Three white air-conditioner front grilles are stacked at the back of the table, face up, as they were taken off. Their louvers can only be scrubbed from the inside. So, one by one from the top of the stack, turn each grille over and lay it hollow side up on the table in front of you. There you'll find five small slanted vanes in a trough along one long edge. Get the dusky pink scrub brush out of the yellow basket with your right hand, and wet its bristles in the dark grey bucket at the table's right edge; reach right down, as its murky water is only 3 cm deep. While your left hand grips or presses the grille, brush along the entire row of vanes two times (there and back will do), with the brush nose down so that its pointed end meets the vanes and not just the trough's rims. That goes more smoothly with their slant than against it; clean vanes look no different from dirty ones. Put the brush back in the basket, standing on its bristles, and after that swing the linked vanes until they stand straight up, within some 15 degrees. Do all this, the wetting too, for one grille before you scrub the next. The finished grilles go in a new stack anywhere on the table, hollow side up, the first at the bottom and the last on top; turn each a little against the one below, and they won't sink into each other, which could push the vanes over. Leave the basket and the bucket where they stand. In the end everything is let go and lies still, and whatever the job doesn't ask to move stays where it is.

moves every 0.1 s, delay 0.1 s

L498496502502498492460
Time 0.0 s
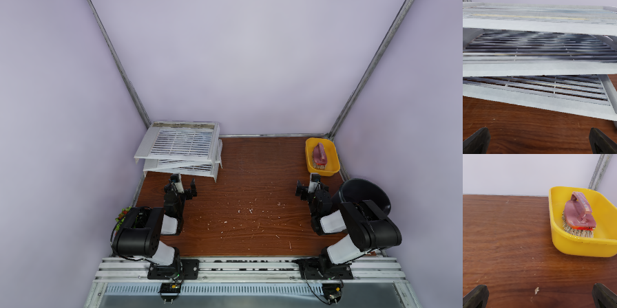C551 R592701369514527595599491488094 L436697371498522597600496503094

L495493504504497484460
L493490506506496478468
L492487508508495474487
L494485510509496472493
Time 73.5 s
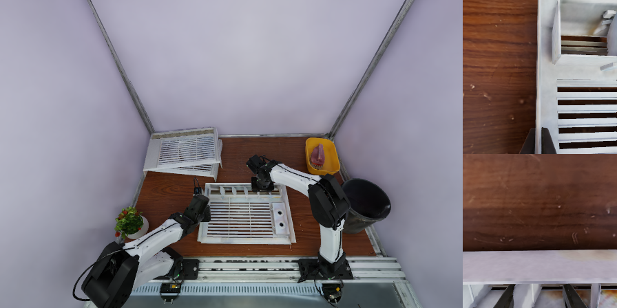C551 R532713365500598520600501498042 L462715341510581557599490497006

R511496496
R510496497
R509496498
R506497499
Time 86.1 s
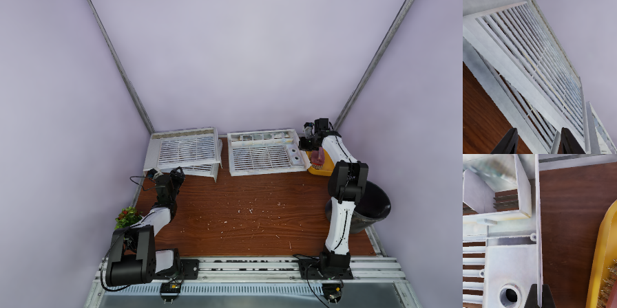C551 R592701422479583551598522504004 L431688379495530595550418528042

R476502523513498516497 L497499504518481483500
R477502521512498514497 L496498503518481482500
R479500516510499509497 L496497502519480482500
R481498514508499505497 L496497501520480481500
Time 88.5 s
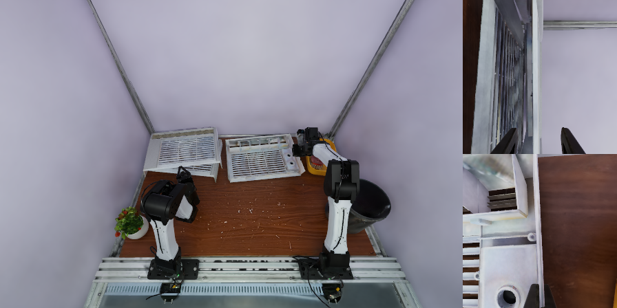C551 R589712425487582556599512505005 L433692384458501591500400501042

R503506499 L500504498
R503505499 L500502499
R503505499
R503505499
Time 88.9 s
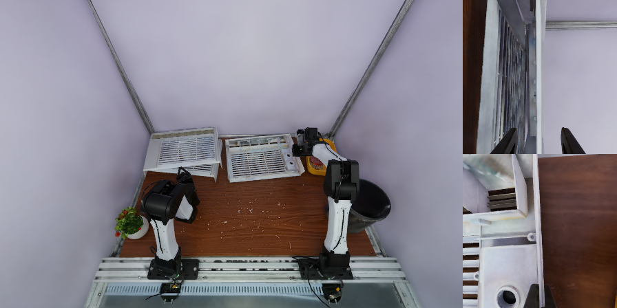C551 R589712425487582556599512505005 L433693383458502591500400502042

R503504499
R503504499
R503503499
R502502499
R502501499
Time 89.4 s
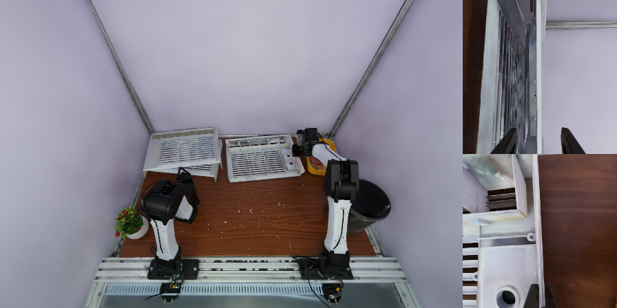C551 R589713425488582555599511505005 L433693383458502591500400502042

R502501499
R502501499
R502501499
R502501499
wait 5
R501500499499500499536
R499501499499500499536
R495499498499501505524 L498499515
R487494497499502513500 L496499530502500500500
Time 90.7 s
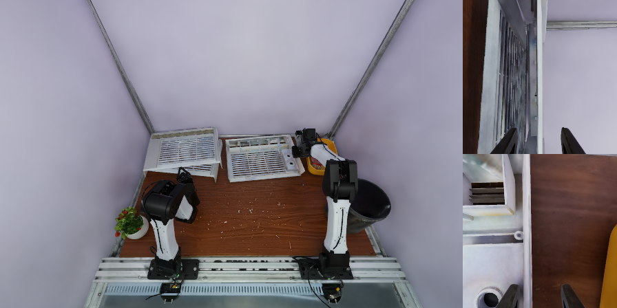C551 R593714425500584555600495507040 L433694384458502591500400503042

R483493498500502516500 L497498529
R483483490500502517500 L496502531
R484474484500502518500 L495504528500500501500
R484468480499502518500 L495503531
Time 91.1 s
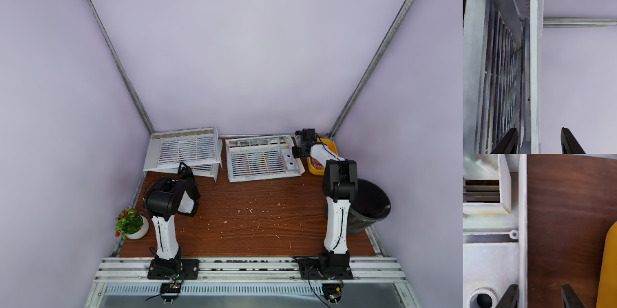C551 R593714424501583555599493508040 L433692393458500591500400499042

R483468483499502519500 L496503523
R482463488501502519500 L497504512
R481459491503502520500 L497504506
R480456492505502520500 L497503505
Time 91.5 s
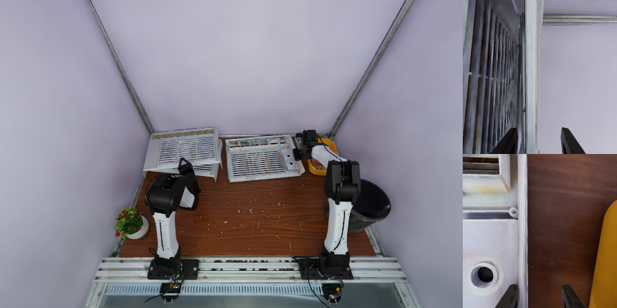C551 R593714418503586550599492508040 L432692398458499591500400499042

R480455494506502521500 L497503505
R480457496506502521500 L497502504
R480459497505502521500 L498501504
R480461496505502521500 L499500502
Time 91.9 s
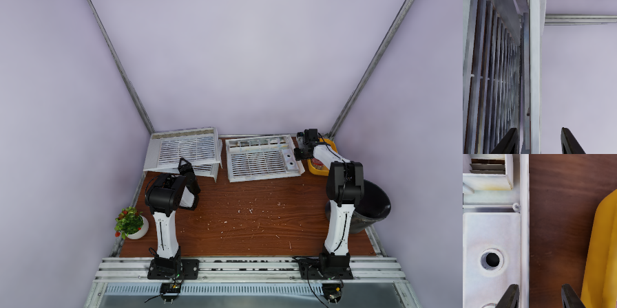C551 R593710416503586551599492508040 L432693398458500591500400500042

R480461495505502521500
R480461496505502521500
R480463499505502521500
R481466500505502521500
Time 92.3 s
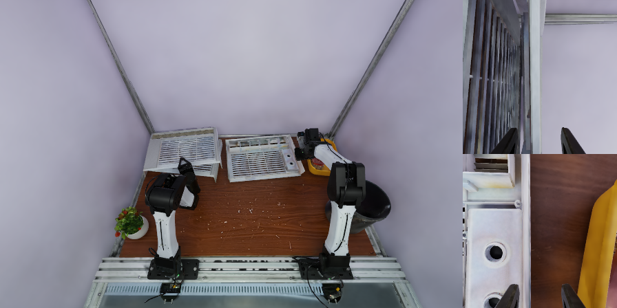C551 R593708415503586550599492508040 L432693399458500591500400500042

R481467501506502521500
R480467502506502521500
R481466502506502521500
R481469502506502520500
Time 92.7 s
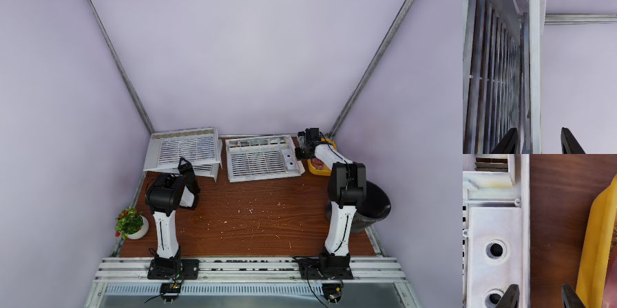C551 R594705414503586551599493508040 L432693399458500591501400500042

R480477503505502519500
R479488503502500517500
R479498502500499514500
R483500502500498511500
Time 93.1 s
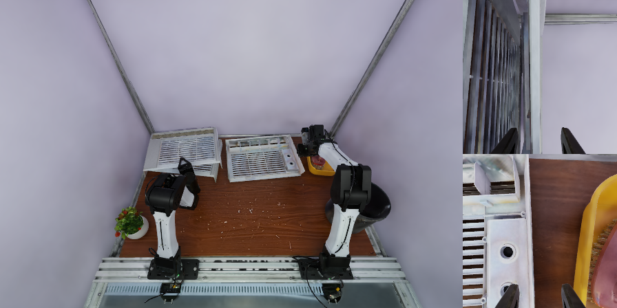C551 R593699415498584555600500504040 L432693399458500591501400500042

R486501502500498509500
R489502502500497506500
R493502502500498503500
R496503502
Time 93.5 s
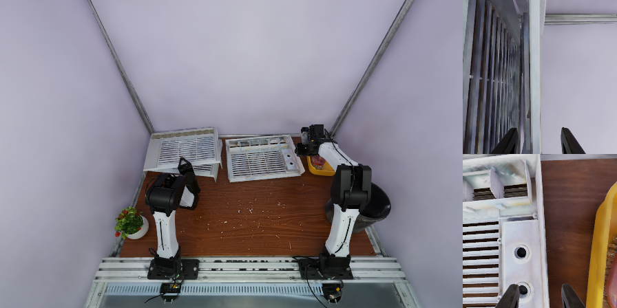C551 R589698415490583555600509505040 L432693399458500591501400500042

R498505501
R500505500
R501506500
R501506500
R501505500
R501504500
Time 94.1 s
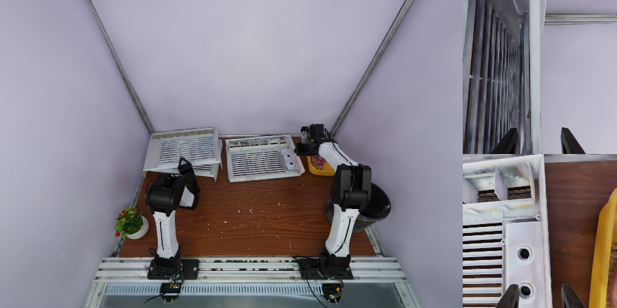C551 R589699415490583555599509505040 L432693399458500591501400500042

R502503500
hold
hold
hold
L500500500501500500460
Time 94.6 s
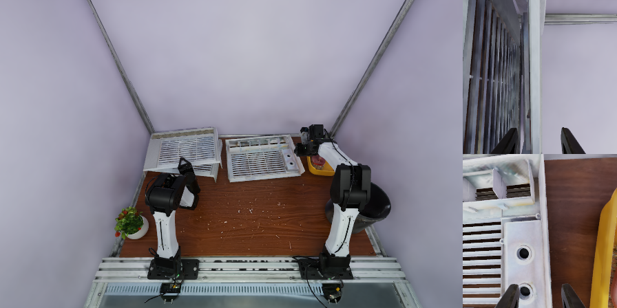C551 R589699415490583555599509505040 L432693399458500591501400500042

L500500500501500500460
L500500500501500500480
L500501500499500501490
L500501500499500501490
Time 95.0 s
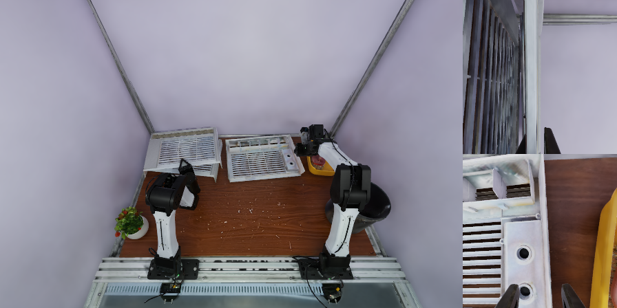C551 R589699415490583555599509505040 L432693399458498591500400498011

L500501500499500501490
L500494500501500501490
L500487500504500501490
L500480500506500502490
L500473500508500502490
L500461499509500502490
L500450498510500502490
L500437496509500502490
L500425493509500501490
L500430493511500500490
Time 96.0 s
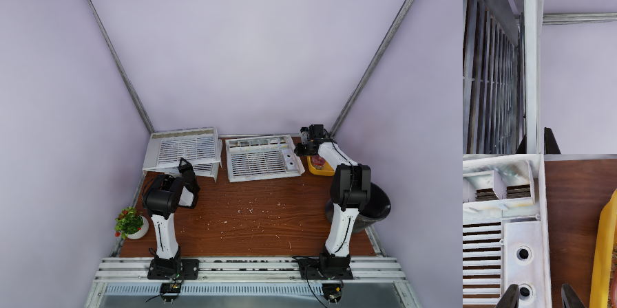C551 R589699415490583555599509505040 L431689398458503591503400505011

L500439495514500498490
L500449497517500497490
L501453498518500496490
L501450498519500496490
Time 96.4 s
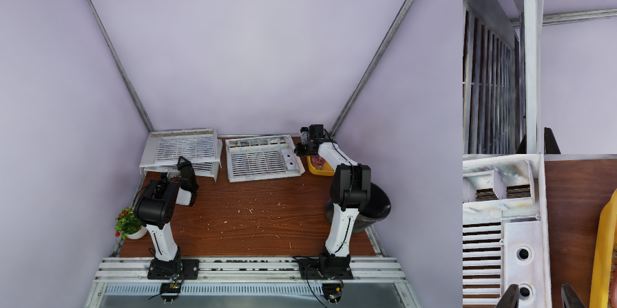C551 R589699415490583555599509505040 L431686398458506591505401509011

L501450498519500496490
L501450498519501497490
L501452498519501497490
L501459499517501497490
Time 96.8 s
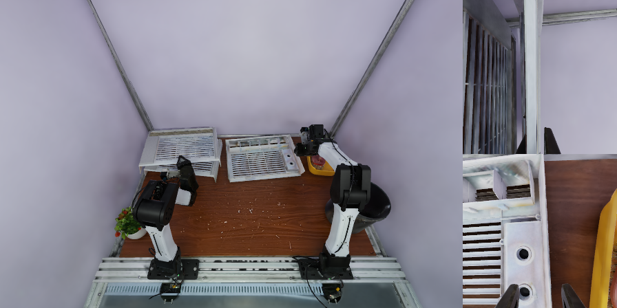C551 R589699415490583555599509505040 L431683397458504591505400506011

L501467499515500497490
L501476500512500497490
L501482500509500498490
L500486500508500498490
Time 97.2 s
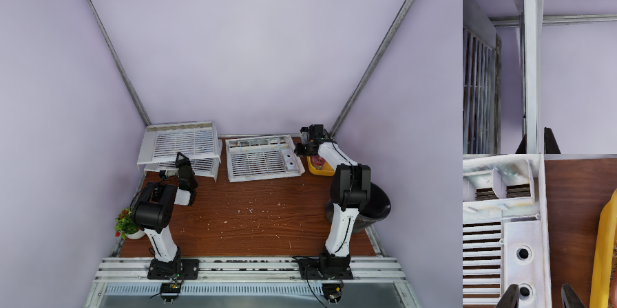C551 R589699415490583555599509505040 L431677397458497591504400498011

L500489501506500498490
L500492501504500499490
L500497501
hold
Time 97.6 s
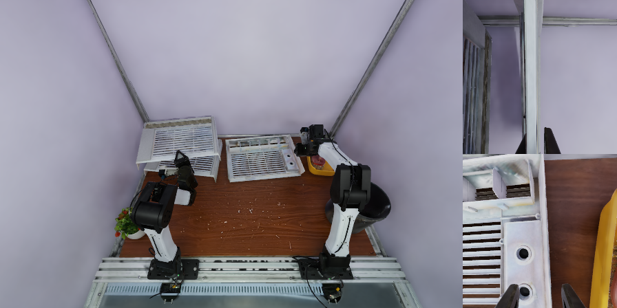C551 R589699415490583555599509505040 L431673397458491590502400492011

L501503501
L501504501
L500504501
L500503501
L500503501
L501503501
L501504501
L501504501
R509491498505504499500 L506493494499502508490
R519482495509508497500 L512482488499503516490
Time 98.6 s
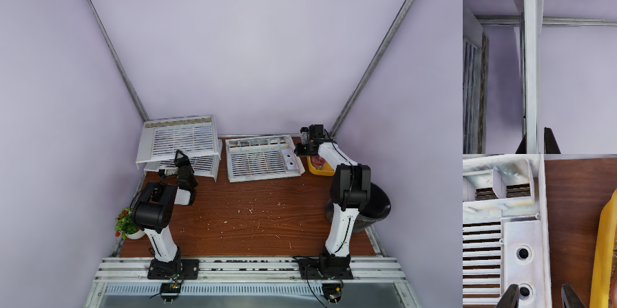C551 R589700415490583555599509505040 L431673397458491590503400491011

R527472493513511496500 L517472481499504524490
R533451497520514495500 L521463475500506528490
R538440503525516494500 L524458473502507530490
R539442504527517494500 L524457474502507531490
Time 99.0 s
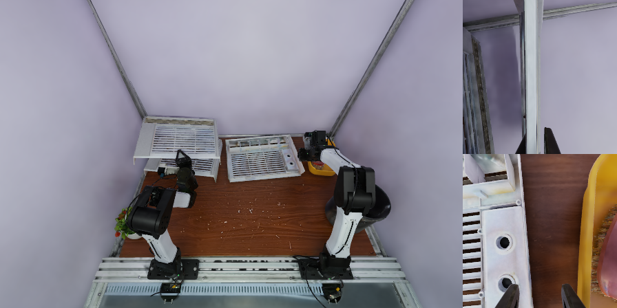C551 R596702410498581558600504497040 L435667393462486592521402494011

R538456503525516494500 L524461474502507532490
R537467501524516494500 L524466474500507532490
R535474502523516494500 L526472473499506533490
R533474503524515494500 L528476473498506534490
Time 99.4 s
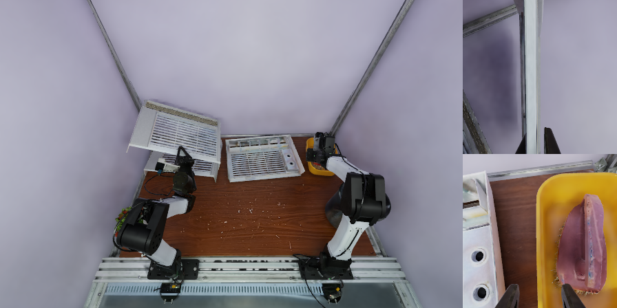C551 R607698407514569571598499482040 L441651385474472592548413488011

R533471504525514495500 L531482473496505535490
R533468504525514495500 L532488473495504536490
R525463507522511496500 L534494473494503536490
R516460509518507497500 L535498473494502536490
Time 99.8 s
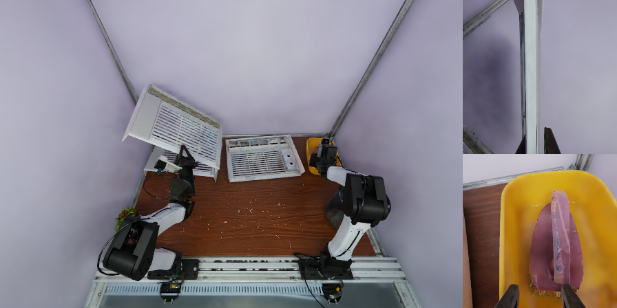C551 R614702405525561575596497471040 L447641377484465592567428484011

R508461509514504498500 L536502472493501537490
R506467506511503499500 L536504472494500537490
R505471504509503499500 L534505471494498538490
R504472503508502499500 L532507472495496538490
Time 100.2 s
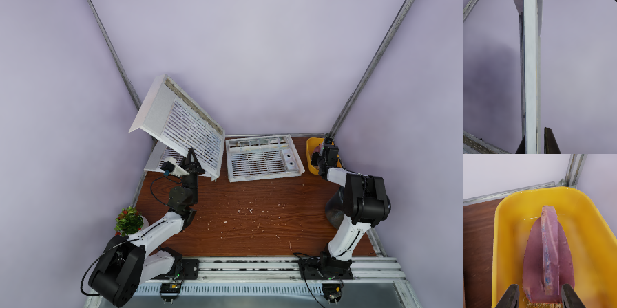C551 R616698407528554579595497468040 L459634366498461592586453482011

R503476502507502499500 L530510472495495538490
R502483502505501500500 L530513472495494538490
R502494501 L531518473494494539490
L532522473494494539490
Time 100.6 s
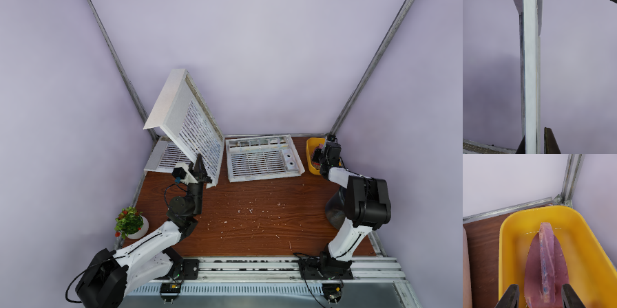C551 R617691408530548582594499466040 L468630356507460592595475482011

R501503500 L532528474494494540490
R499503500 L533533474495493541490
R499503500 L523532485495494534490
R499503500 L523533484496494534490
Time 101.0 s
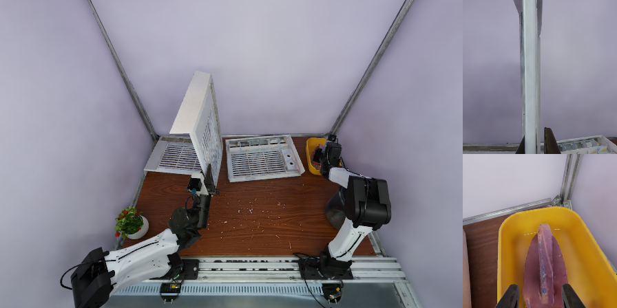C551 R618691408530548582594499466040 L477631345515464592599501484011

R499503500 L525533481497495534490
R499503500 L522531483498496530490
R499503500 L528533480498498532490
R499503500 L530534478499498535490
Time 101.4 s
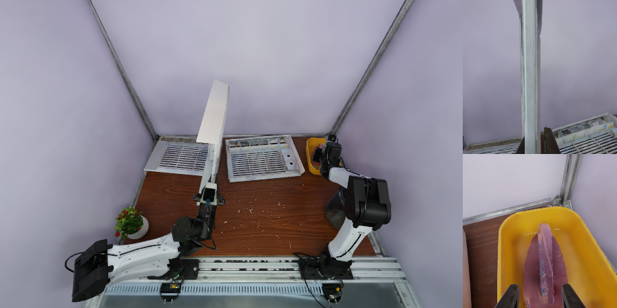C551 R618691408530548582594499466040 L483636338519470593597522488011

R499503500 L525531482499497531490
R499503500 L529533479500499534490
R499503500 L530536477501499536490
R499503500 L526533481501499532490
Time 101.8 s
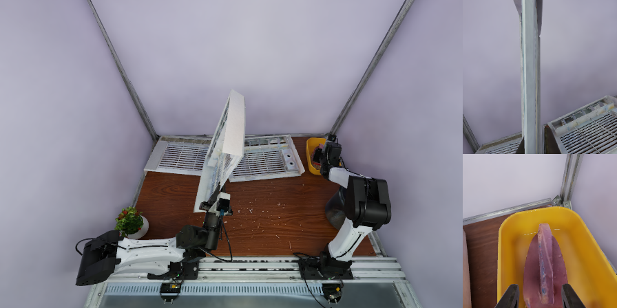C551 R618691408530548582594499466040 L489640331521476595592538490011

R499502500 L529537480501501536490
R500502500 L529540479502501538490
R500502500 L525536482502501534490
R500502500 L528543482503503537490
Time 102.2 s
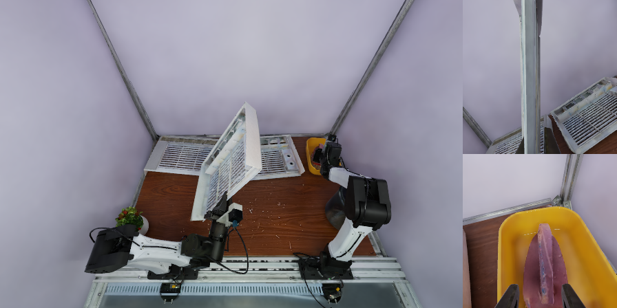C551 R618691408530548582594499466040 L494645325523482596585552490011

R500502500 L527546482504503539490
R500502500 L524543484504504535490
L524549484504505538490
L521552486504505537490
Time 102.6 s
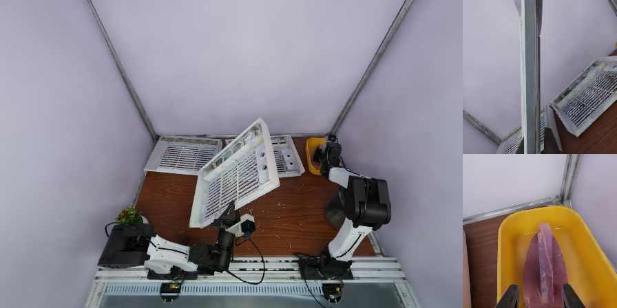C551 R618691408530549582594499466040 L500654320525489596571569489011

L519551487503505535490
L520558487503506538490
L519562487503507540490
L517562488503507539490
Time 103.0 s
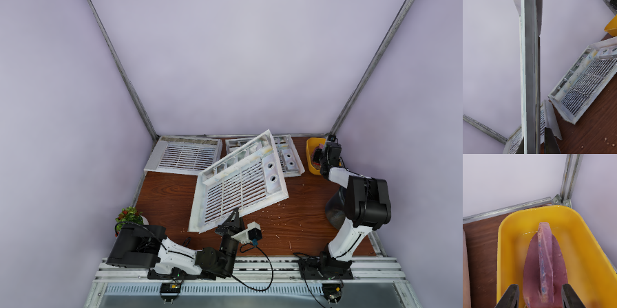C551 R618692408530549582594499466040 L503663317527495596561578487011

L516567487503507541490
L513569487502506542490
L510569488502505541490
L507567490502503540490
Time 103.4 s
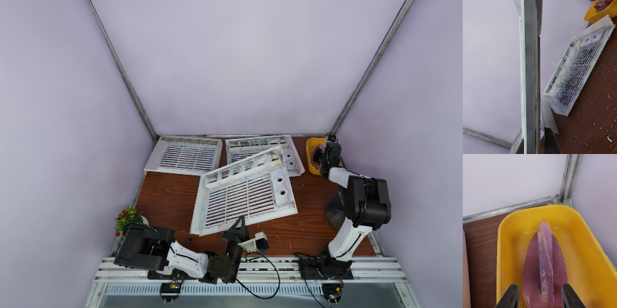C551 R618692408530549582594499466040 L508675314532501595543589485011

L505563492501502537490
L503560492501502535490
L497563493501501533490
L490566496503499532490
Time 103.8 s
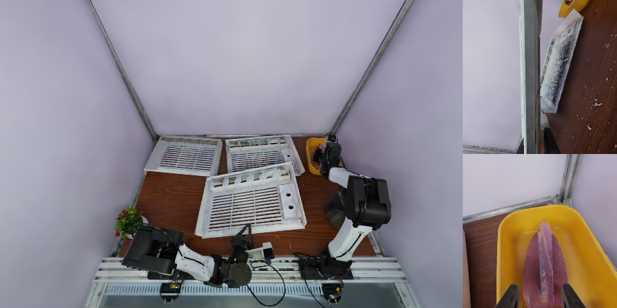C551 R618692408530549582594499466040 L515686310537510592527594479011

L484564500504497531490
L479547503506496526490
L477536504507495521490
L476528506508493517490
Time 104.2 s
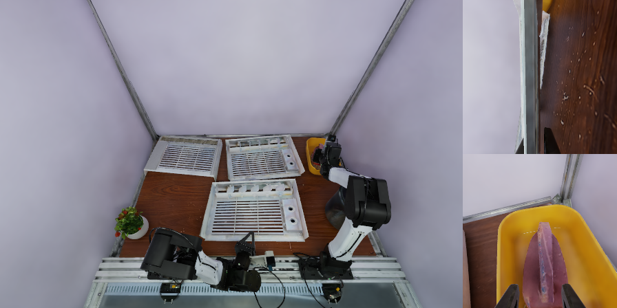C551 R618692408530549582594499466040 L517700308540518590512596475011

L475528507509493516490
L475526507509493516490
L474522507508493513490
L474519507508493511490
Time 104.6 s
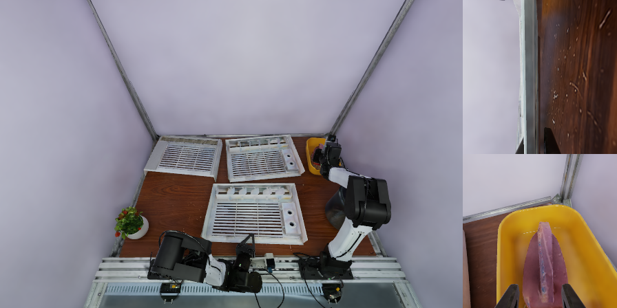C551 R618692408530549582594499466040 L517706308539520590505597476011

L475518507507493509490
L475519508507492508490
L475519508506493508490
L475517508506493507490
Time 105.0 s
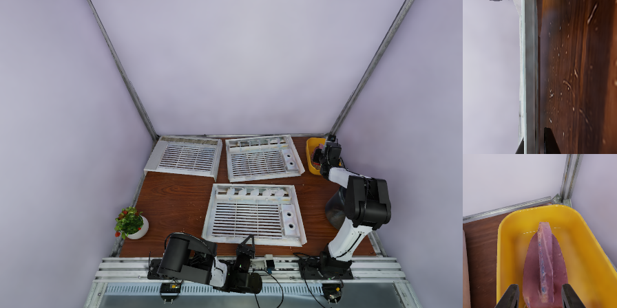C551 R618692408530549582594499466040 L517709308538520590502597478011

L475514508505493506490
L475513507505493505490
L474512507504493505490
L474512507504493505490
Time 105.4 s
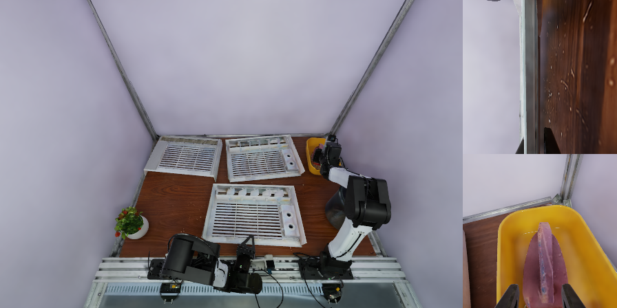C551 R618692408530549582594499466040 L517709308538519590502598478011

L474512508504493505490
L474512508504493505490
L475512507504493505490
L478510506504494505490
L483506505503495503490
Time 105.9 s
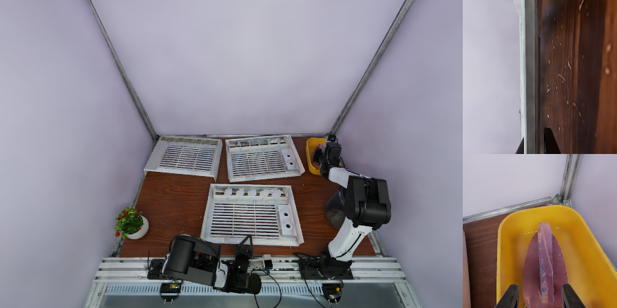C551 R618692408530549582594499466040 L513712309535519592499598480011

L490502504502497501490
L495500502
L498500501
hold
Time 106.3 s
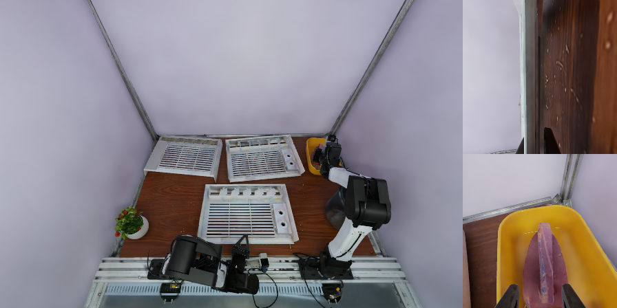C551 R618692408530549582594499466040 L511713309533518593500598481011

hold
L500502499498501502530
L500505498495501503530
L500511496490503505522
L501516494486505509500
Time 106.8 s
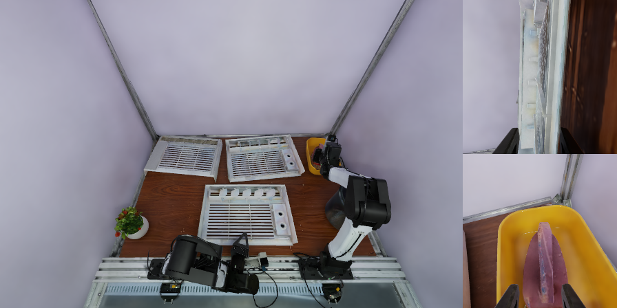C551 R618692408530549582594499466040 L510713310531518593506598479040

L501523491479507512500
L501530488475509514500
L498530482475510515500
L494528475476510516500
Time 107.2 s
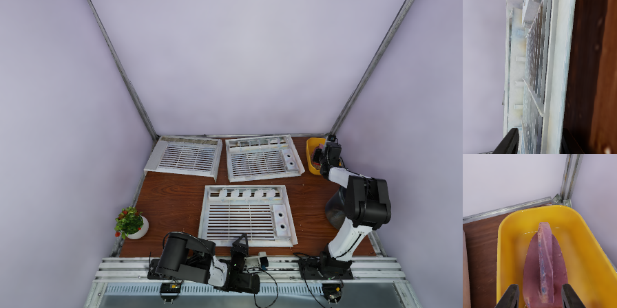C551 R618692408530549582594499466040 L510717308533534588505593463040

L491522467479509515500
L487522459481510517500
L484512459485510517500
L480501465489509516500
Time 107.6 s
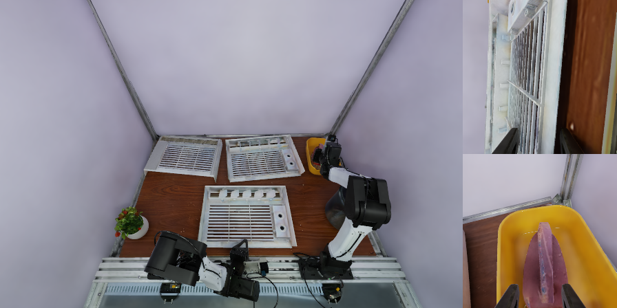C551 R618692408530549582594499466040 L511717301538543582506587452040

L479484476496508515500
L480471483501507513500
L483481491502506514500
L483494498503504516500
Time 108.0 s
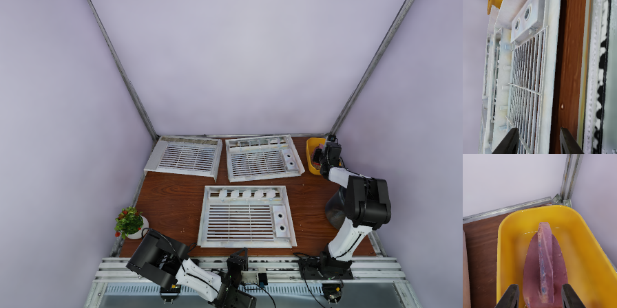C551 R618692408530549582594499466040 L510707292545545577508584447040

L484506502503504519500
L486509501503504519500
L488508499502505517500
L489508499502505517500
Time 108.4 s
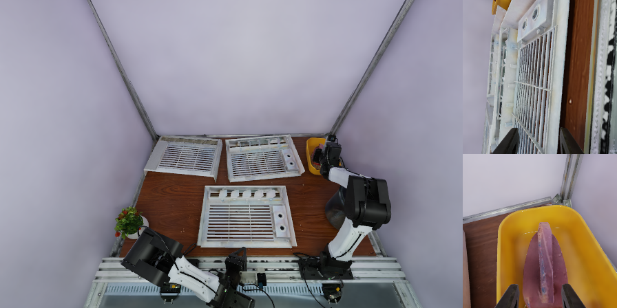C551 R618692408530549582594499466040 L508706292543544578507585448040

L491508498501505515500
L493507498501504513500
L494506498500503510500
L496504499500502507500
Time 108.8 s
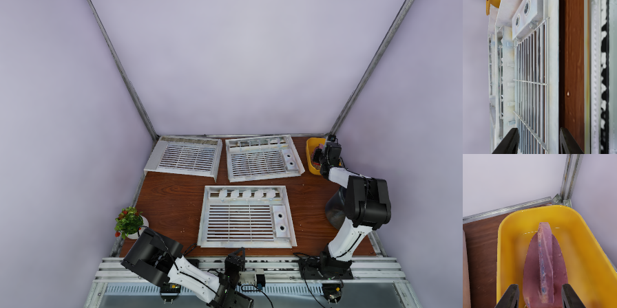C551 R618692408530549582594499466040 L506707292541548578496586449040

L497503500500501504500
L499502500
hold
hold
